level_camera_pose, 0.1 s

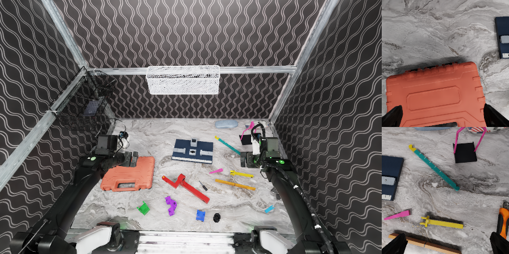R 273 680 396, 1 79 62, 100 -1 -1, 94. L -324 674 411, 2 79 61, 99 7 -13, 94. Camera 870, -2 75 66, 100 3 0
R568670349501579562600499499094 L419668353502579561599507487094

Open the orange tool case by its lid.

R564666342496591542600500509094 L419665346505591542599501485094
